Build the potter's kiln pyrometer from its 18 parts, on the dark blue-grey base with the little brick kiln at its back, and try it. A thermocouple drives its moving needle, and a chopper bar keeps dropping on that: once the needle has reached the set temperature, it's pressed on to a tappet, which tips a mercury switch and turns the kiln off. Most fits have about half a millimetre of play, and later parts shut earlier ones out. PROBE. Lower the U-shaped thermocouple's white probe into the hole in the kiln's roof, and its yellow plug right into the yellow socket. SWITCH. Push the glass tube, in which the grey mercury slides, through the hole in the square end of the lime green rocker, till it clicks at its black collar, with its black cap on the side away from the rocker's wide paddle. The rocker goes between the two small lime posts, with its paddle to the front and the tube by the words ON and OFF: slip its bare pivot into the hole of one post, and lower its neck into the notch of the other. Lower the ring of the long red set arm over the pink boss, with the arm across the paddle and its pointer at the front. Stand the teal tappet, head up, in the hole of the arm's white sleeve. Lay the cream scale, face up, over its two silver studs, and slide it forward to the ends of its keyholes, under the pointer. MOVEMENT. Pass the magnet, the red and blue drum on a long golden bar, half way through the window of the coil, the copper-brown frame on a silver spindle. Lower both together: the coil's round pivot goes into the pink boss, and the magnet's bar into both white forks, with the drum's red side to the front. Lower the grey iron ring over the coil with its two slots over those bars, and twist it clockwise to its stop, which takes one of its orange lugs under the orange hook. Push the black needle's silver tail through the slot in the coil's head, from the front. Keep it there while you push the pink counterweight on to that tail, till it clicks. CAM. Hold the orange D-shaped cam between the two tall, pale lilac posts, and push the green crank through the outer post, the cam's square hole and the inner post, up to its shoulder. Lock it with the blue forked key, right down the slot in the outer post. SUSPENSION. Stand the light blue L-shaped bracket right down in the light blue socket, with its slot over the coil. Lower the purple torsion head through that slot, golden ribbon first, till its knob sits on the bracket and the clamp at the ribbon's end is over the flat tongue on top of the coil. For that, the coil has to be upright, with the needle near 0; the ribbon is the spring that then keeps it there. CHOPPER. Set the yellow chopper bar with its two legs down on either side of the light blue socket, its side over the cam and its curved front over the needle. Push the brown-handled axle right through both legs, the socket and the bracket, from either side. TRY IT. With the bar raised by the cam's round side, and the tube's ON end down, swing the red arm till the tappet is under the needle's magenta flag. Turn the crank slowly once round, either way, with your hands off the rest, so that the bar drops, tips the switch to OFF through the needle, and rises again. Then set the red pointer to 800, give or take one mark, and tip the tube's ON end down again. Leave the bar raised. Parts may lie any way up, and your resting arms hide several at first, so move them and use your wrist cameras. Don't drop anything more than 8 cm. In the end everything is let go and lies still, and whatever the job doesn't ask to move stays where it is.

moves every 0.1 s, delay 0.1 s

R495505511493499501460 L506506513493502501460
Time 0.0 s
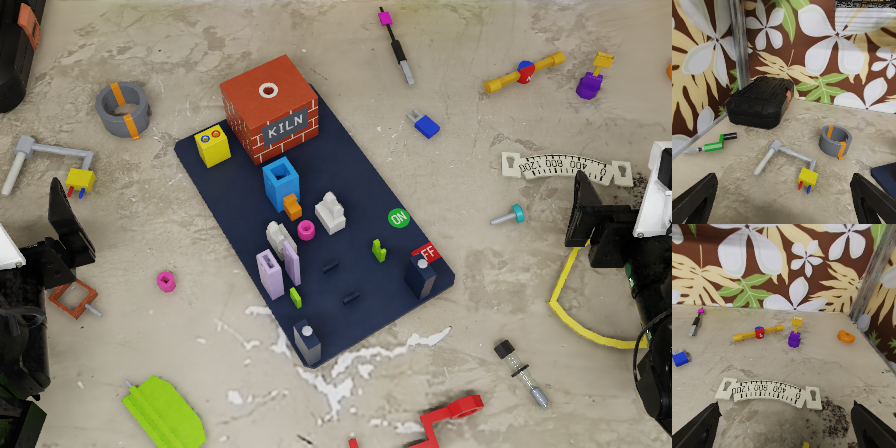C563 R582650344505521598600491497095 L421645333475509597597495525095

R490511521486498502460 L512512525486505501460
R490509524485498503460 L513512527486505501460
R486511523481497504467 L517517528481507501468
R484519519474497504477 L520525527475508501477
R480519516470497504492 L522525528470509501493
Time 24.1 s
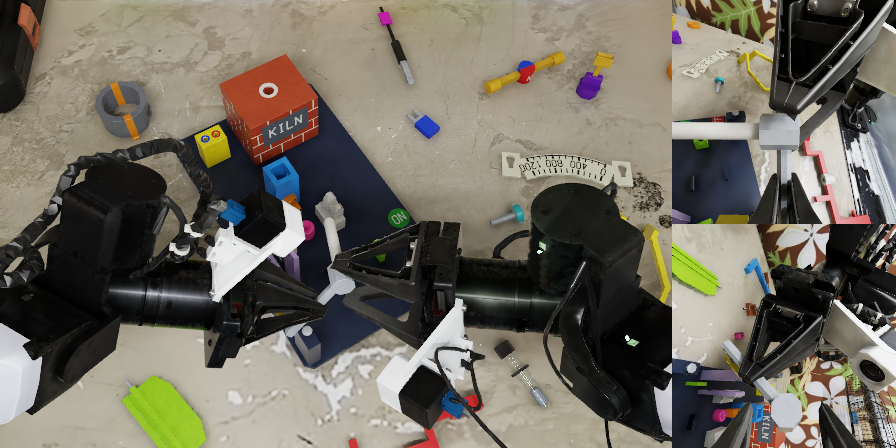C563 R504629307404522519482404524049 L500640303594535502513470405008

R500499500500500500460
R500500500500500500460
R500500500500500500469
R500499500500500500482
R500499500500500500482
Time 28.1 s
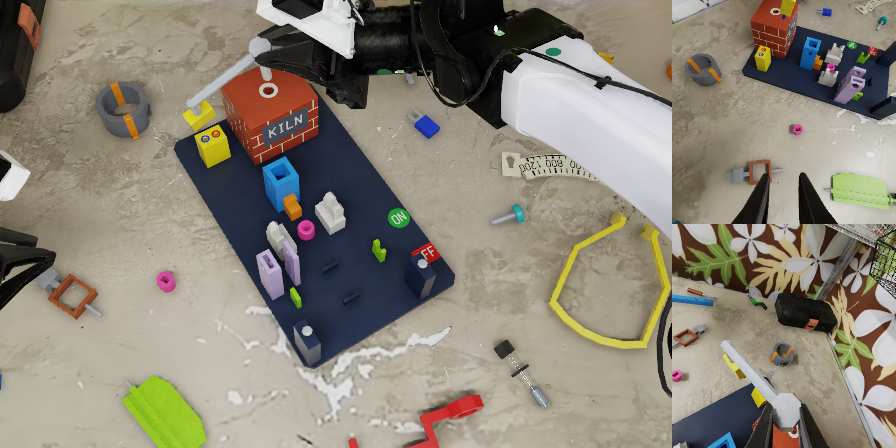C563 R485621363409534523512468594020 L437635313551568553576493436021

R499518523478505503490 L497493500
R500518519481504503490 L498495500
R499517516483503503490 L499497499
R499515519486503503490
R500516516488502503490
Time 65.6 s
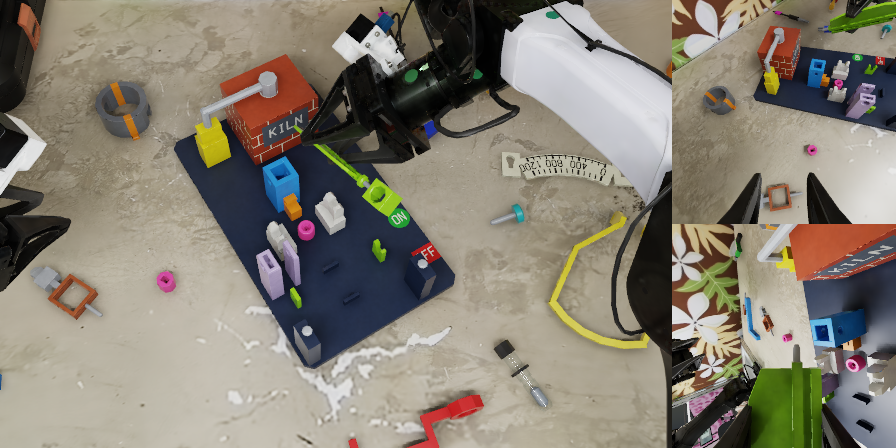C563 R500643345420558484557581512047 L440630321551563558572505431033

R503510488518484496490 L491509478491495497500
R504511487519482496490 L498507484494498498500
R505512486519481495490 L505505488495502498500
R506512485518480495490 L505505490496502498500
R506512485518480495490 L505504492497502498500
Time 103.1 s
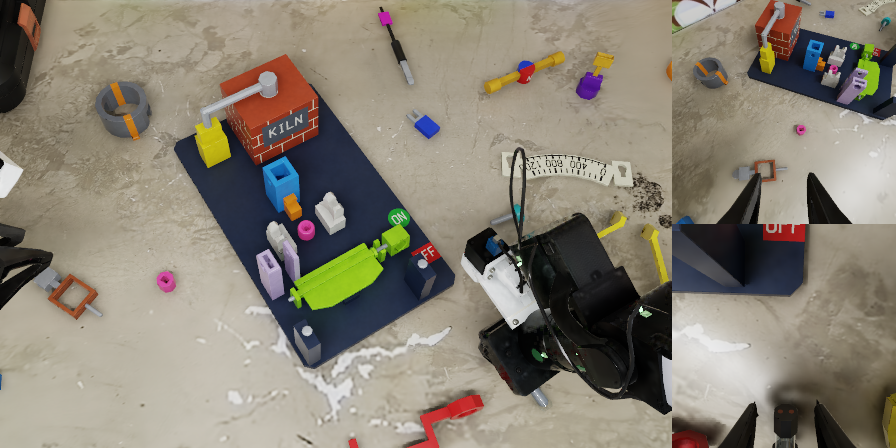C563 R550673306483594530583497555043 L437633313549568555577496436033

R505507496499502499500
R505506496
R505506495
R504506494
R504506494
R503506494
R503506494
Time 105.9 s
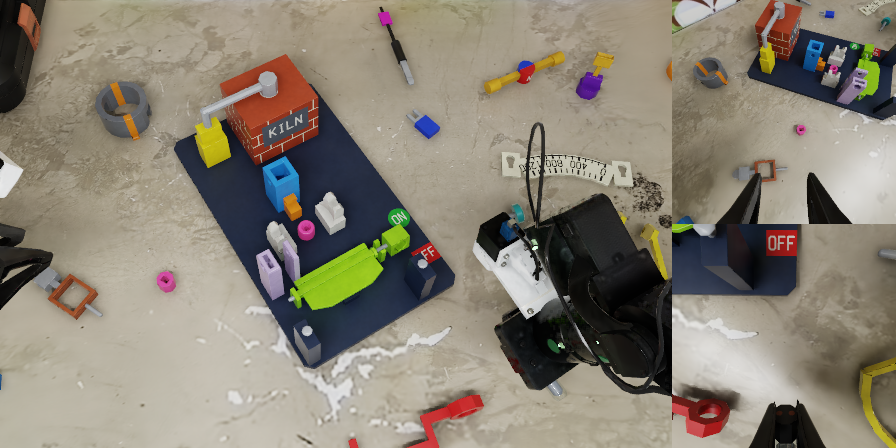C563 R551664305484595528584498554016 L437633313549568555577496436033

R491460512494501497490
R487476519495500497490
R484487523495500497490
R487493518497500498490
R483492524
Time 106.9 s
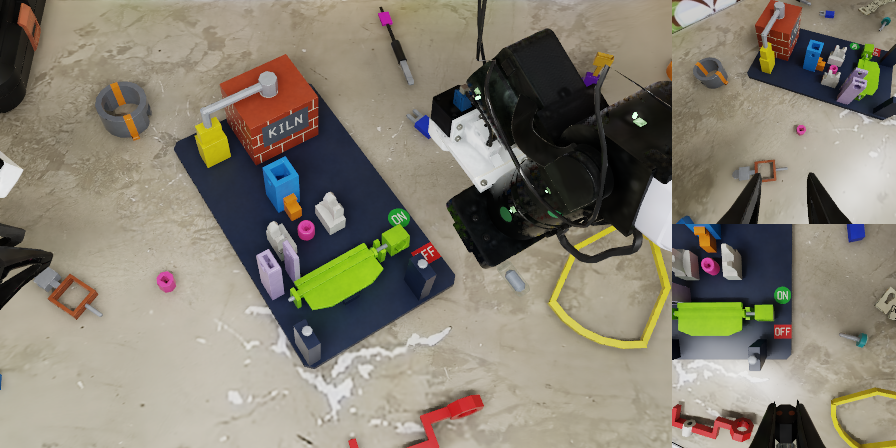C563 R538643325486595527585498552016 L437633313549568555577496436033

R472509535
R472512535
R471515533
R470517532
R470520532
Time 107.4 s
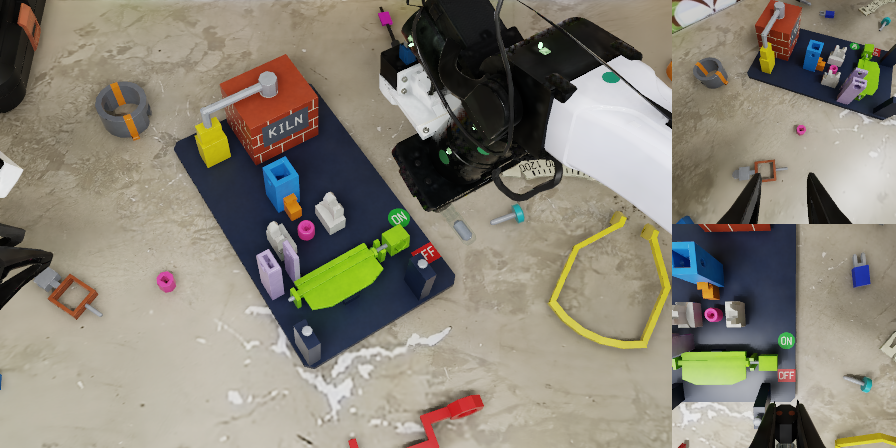C563 R527646339486596526585499552016 L437633313549568555577496436033

R470522532
R470525532
R470528531
R471530529
R473532527
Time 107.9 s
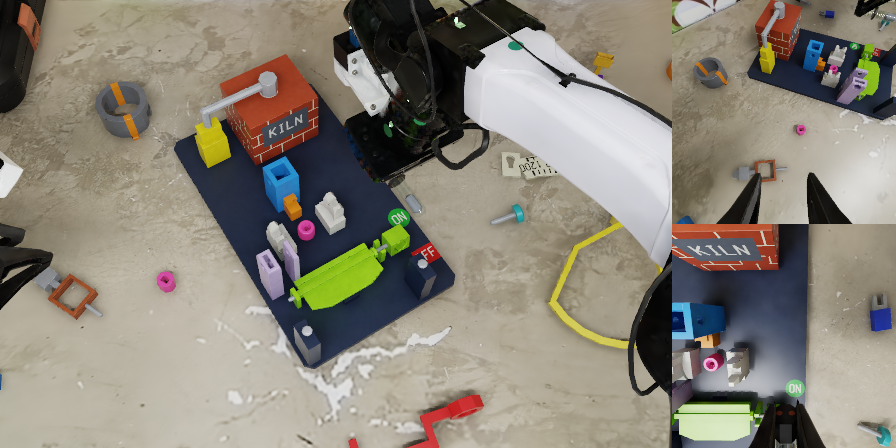C563 R518654350486596524585499552016 L437633313549568555577496436033

R475531523501500501490
R479528520
R481523517
R486520511
R491519505500500501490
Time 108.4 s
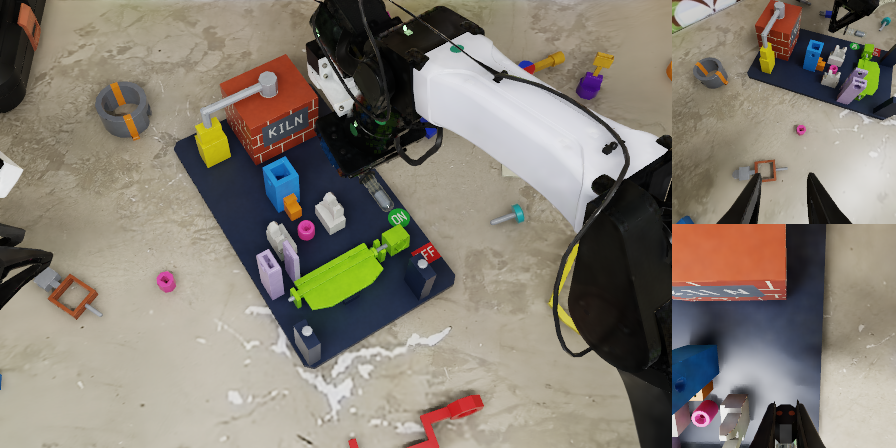C563 R511664357486596524586499552016 L437633313549568555577496436033

R494519501
R497522498498499499490
R498523496498499499490
R498522496498498499490
R498523496498498499490
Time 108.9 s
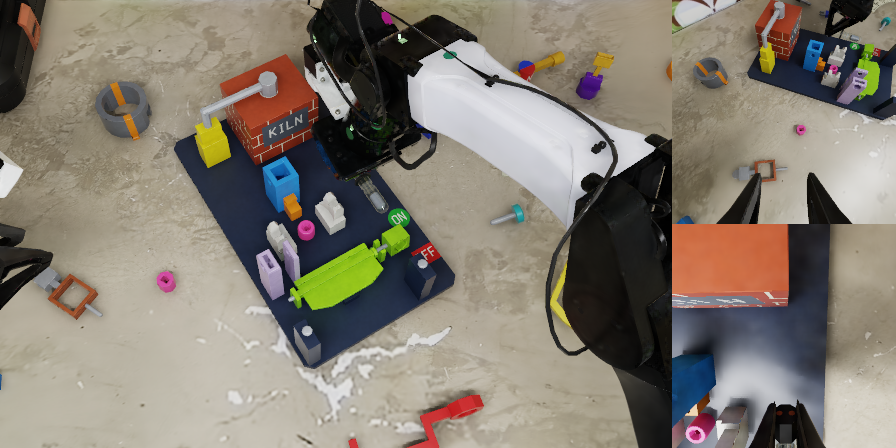C563 R510667358486596524586500551016 L437633313549568555577496436033

R497519497
R496516498
R496513499
R496511499
R496510499
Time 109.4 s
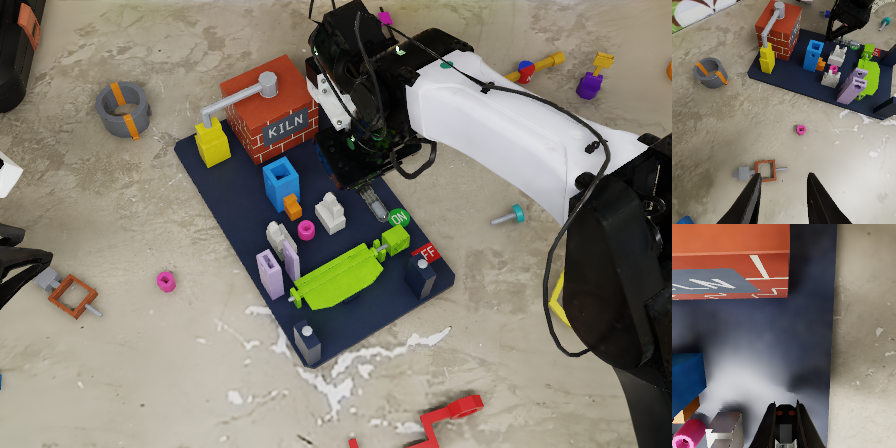C563 R511670357486596524586500551016 L437633313549568555577496436033

R496511499
R496510498
R497510498
R499509497
R500506498
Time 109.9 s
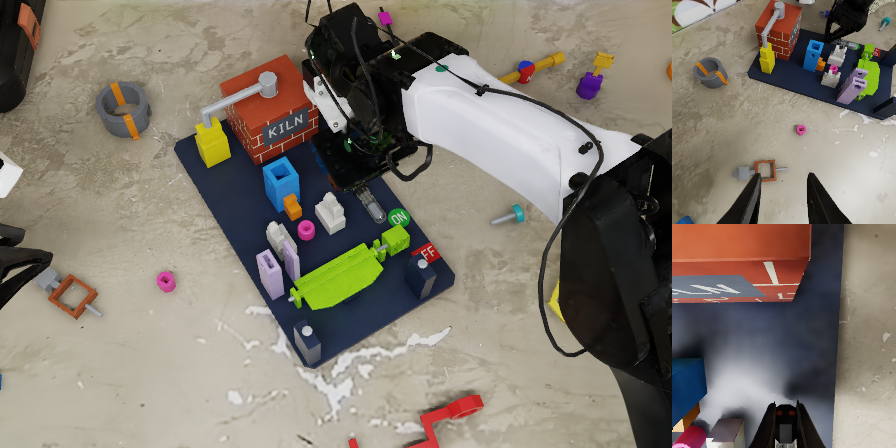C563 R510671357486596524586500552016 L437633313549568555577496436033

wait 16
R501498498
R502498495499499500490
R503498493
R504498491
R506498489
R506494490499500500490
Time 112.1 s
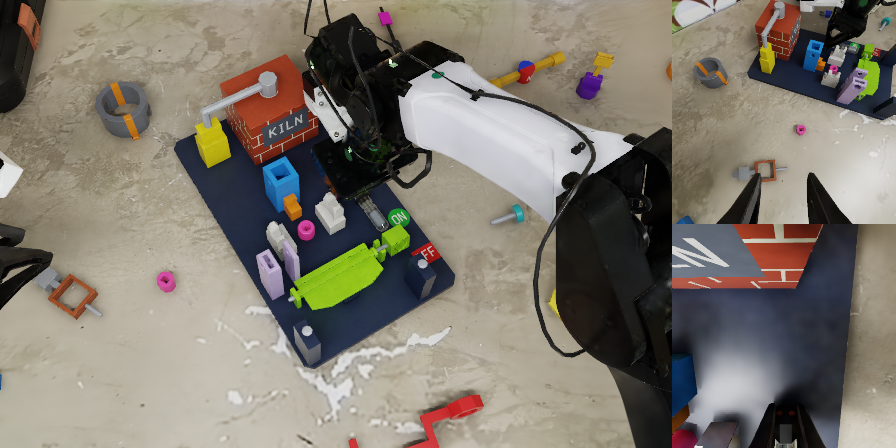C563 R510674355487597522585499553017 L437633313549568555577496436033

R507495489
R506495489
R506495489
R506495490
R506495490
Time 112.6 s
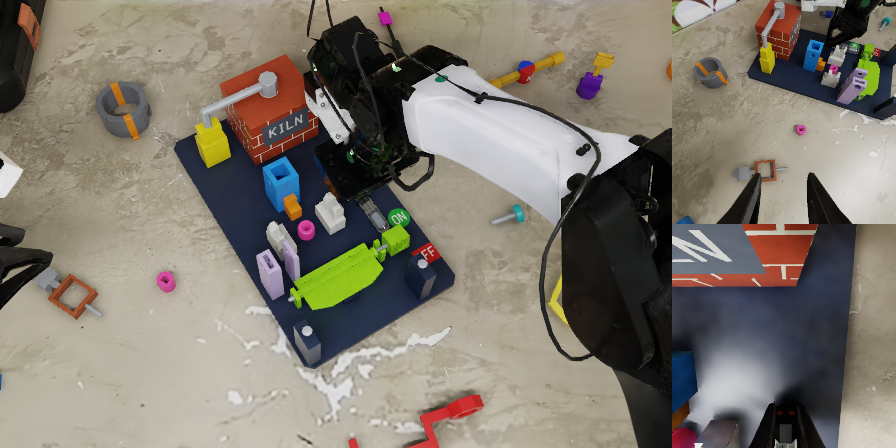C563 R510674355487596523585499553017 L437633313549568555577496436033

R506495490
R506495490
R504495492
R503495495
R500494499
R499494501
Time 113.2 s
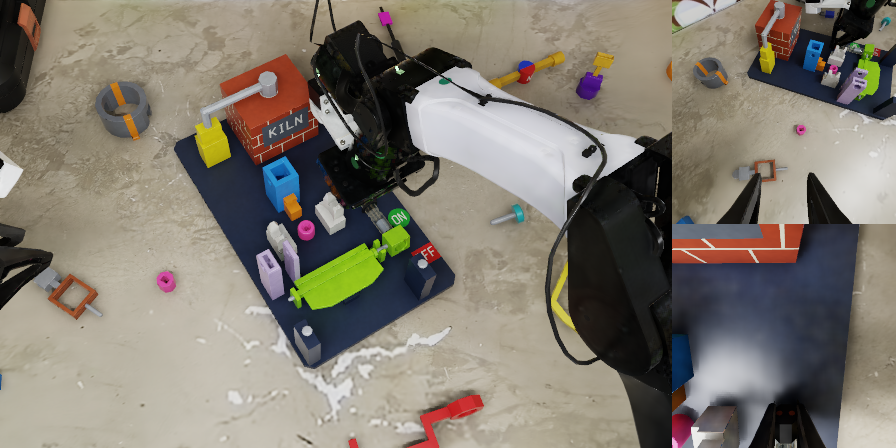C563 R512674353488597521585499553017 L437633313549568555577496436033

R499495502
R498496502
R498497503
R498498503
R498498503
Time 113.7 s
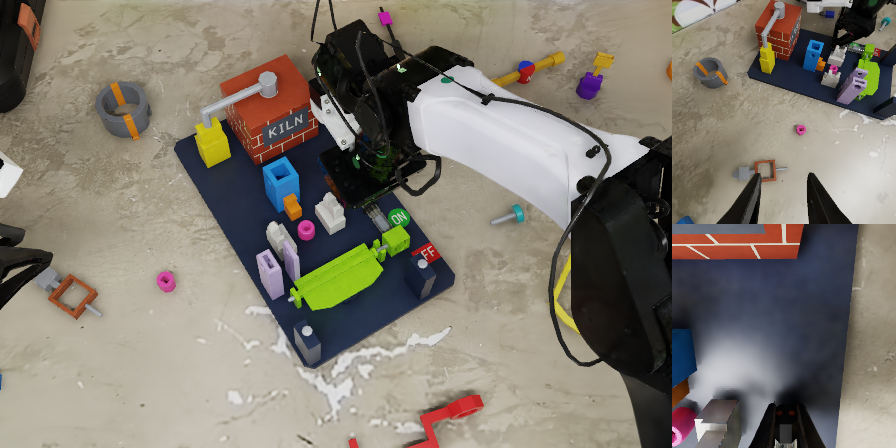C563 R512673352488597520585499553017 L437633313549568555577496436033

R498498503
R498498502
R498498502
R498498502
R499498503
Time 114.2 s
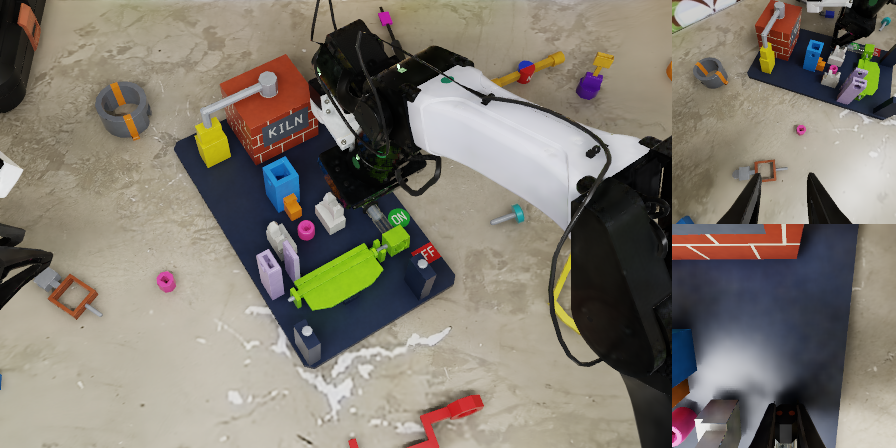C563 R512673352488597520585499553017 L437633313549568555577496436033

R499498502
R499498502
R499498502
hold
hold
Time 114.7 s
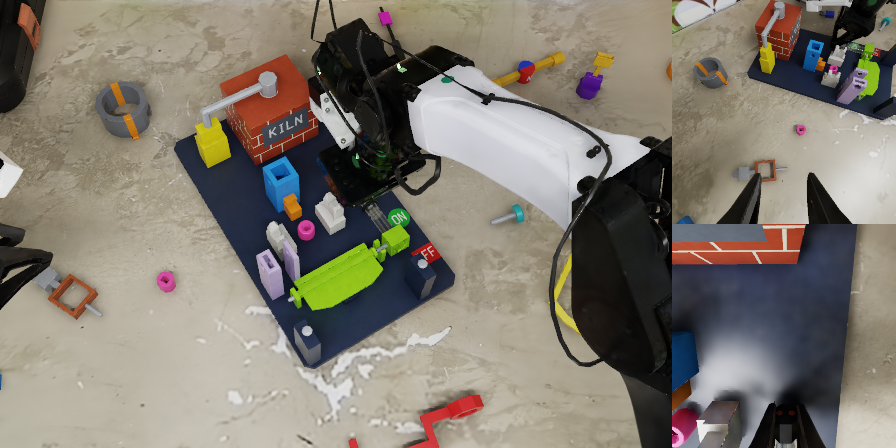C563 R512673352488597521585500553017 L437633313549568555577496436033

hold
R500499499
R501499498
R502499495501500501490
R504500492
R505503492
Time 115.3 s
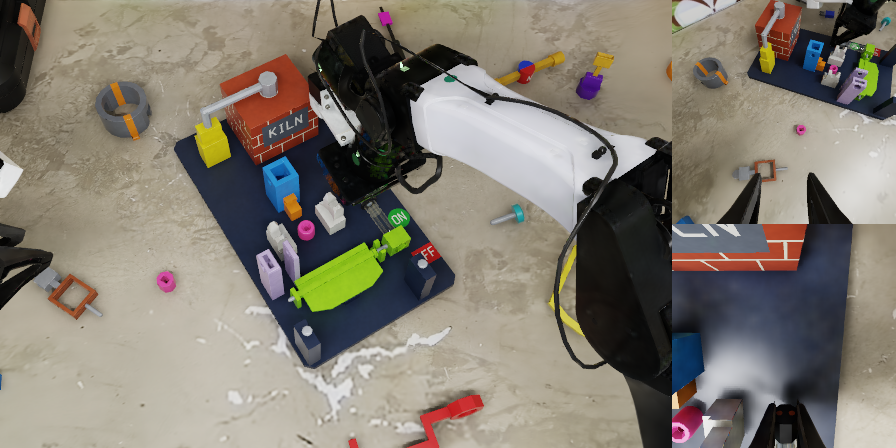C563 R512672353486596523585500553017 L437633313549568555577496436033

R506506490
R508509487497501498490
R508510486496501498490
R509509484496501498490
R510510483495501497490
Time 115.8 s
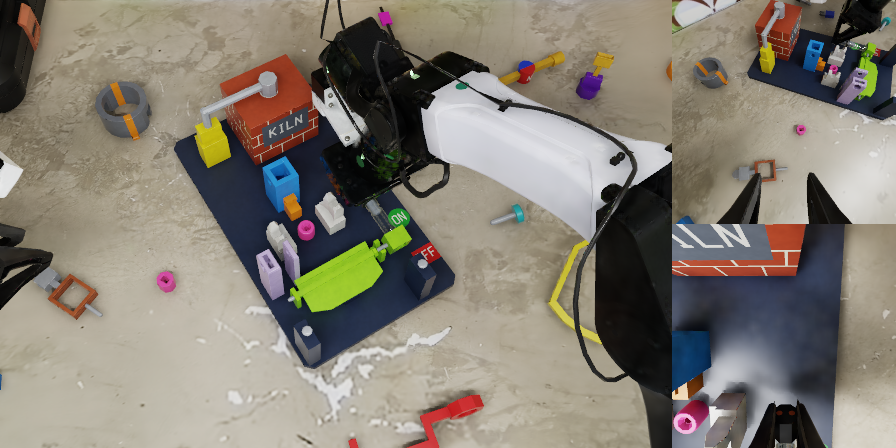C563 R512670353484595526585500553017 L437633313549568555577496436033

R511510482495501497490
R510510482495501497490
R511511481494501497490
R510511481494501497490
R510511482494501497490
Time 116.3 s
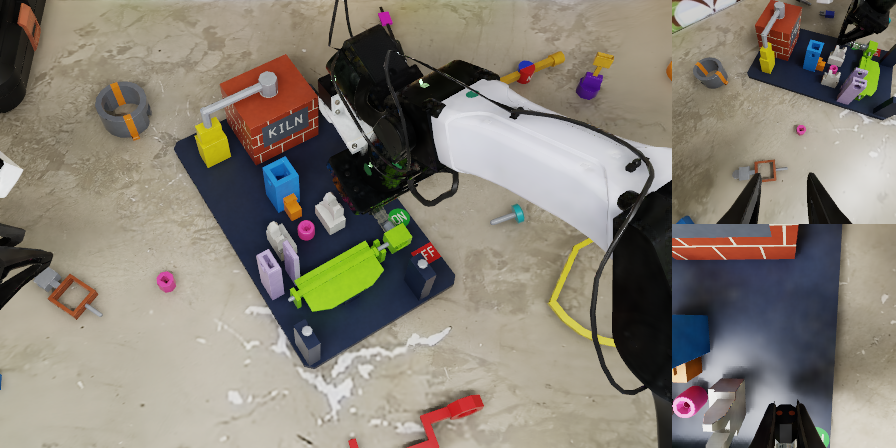C563 R514670350484595526585500553017 L437633313549568555577496436033

R510511482495501497490
R509511483495501498490
R509511483495500497490
R509511484496500497490
R509511484496500497490
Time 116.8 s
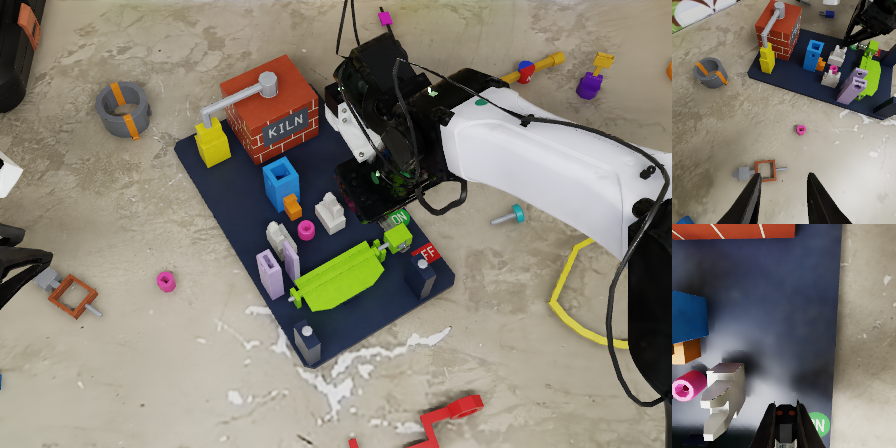C563 R516669347484595525585500553017 L437633313549568555577496436033

R509512485496500497490
R507511488496500497490
R506512489496500497490
R506512490496500497490
R506512490496500497490
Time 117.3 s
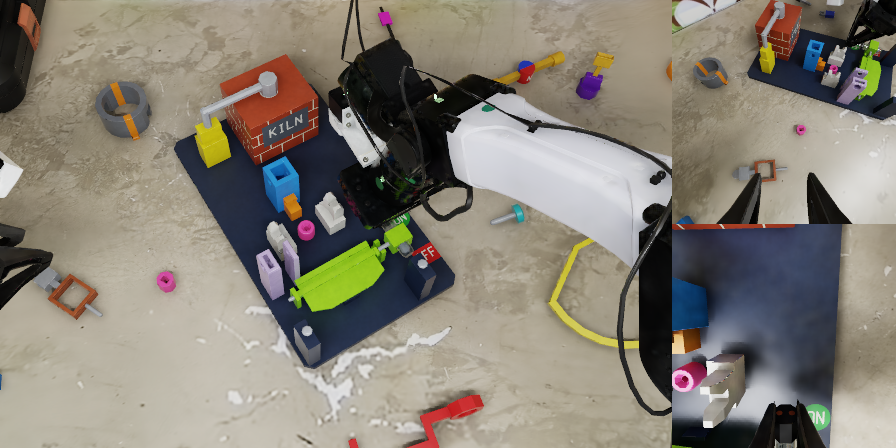C563 R516669345484595525585500553017 L437633313549568555577496436033

R506512490495500497490
R506511490495500497490
R505510491496500497490
R504509492496500497490
R502506495497500498490
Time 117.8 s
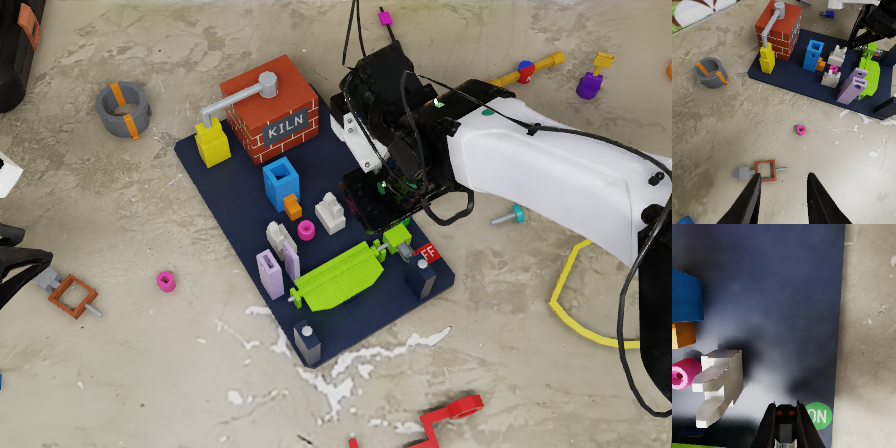C563 R517671344485596524585500553017 L437633313549568555577496436033

R500503499
R500503500
R500503500
R500503500
R500503500
R500503500
R500502500
R500502500
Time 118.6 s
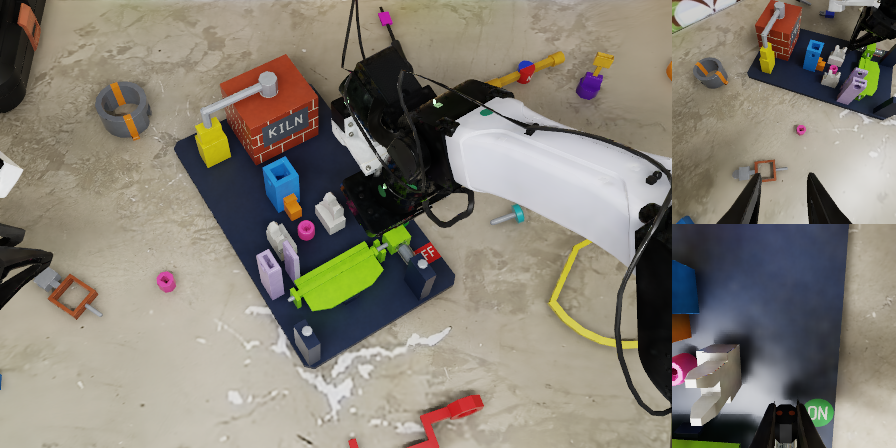C563 R518671343486596522585500553017 L437633313549568555577496436033

hold
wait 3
R500501499499500499490
R500502499497500498490
R500502499496500498490
R500502499496500498490
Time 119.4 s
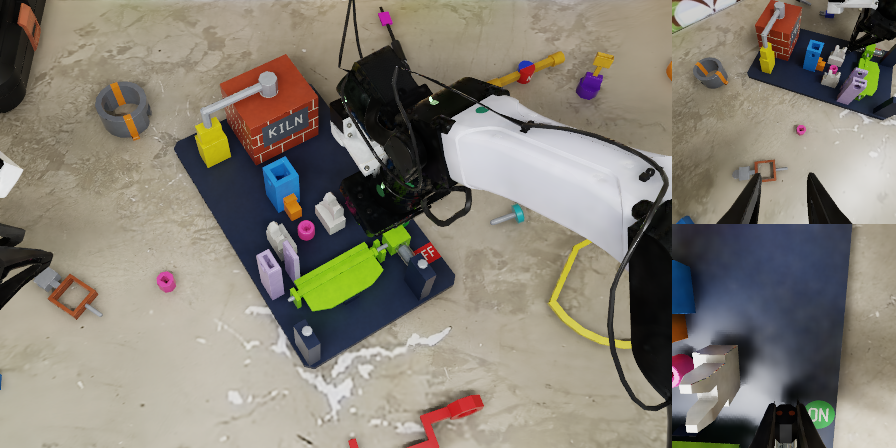C563 R518672343487597521585500553017 L437633313549568555577496436033

R500501500497500499490
R500500500497500499490
R500500501
R500500501498500499490
R500500501498500499490
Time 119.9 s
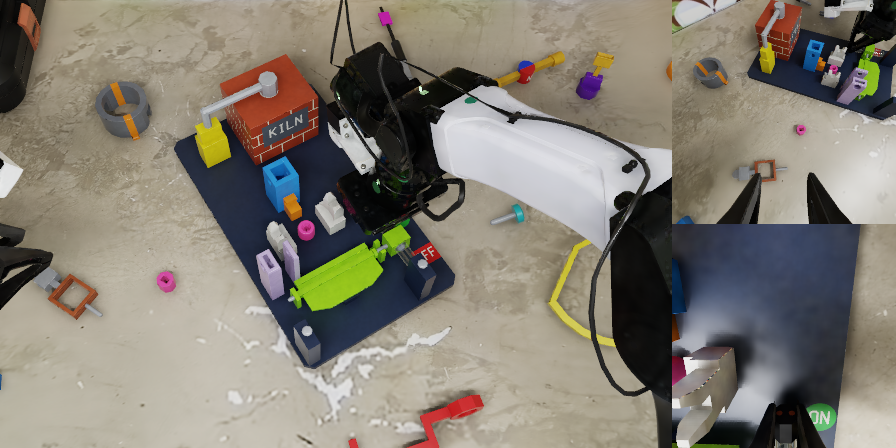C563 R518673343490598516585500553017 L437633313549568555577496436033

R500500502498500499490
R500500502498500499490
R500500502498500499490
R500499503498500500490
R500500503498500500490
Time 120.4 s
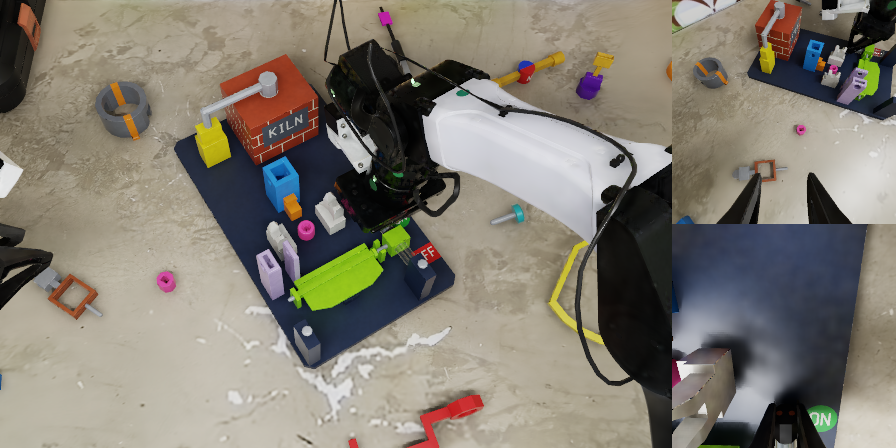C563 R518674343493599512585500553017 L437633313549568555577496436033

R499499505
R498499506499501500490
R497499505500500501490
R497498505502500502490
R496498505503500503490
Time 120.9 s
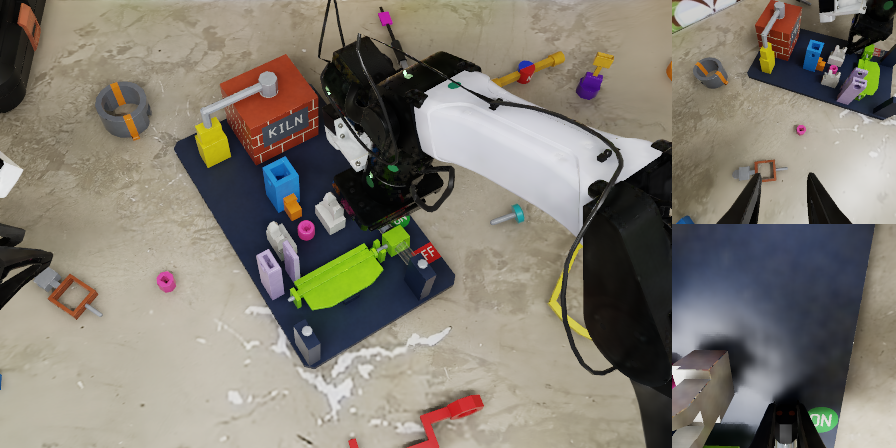C563 R518674343495599509585500553017 L437633313549568555577496436033

R496498505503500503490
R497498505503500503490
R497498505503500503490
R496498505503500503490
R497498504503500502490
R497498504502500502490
R497498504502500502490
R497498504
R497498504
R497498503
R501496502502500500514 L515502504493502501494
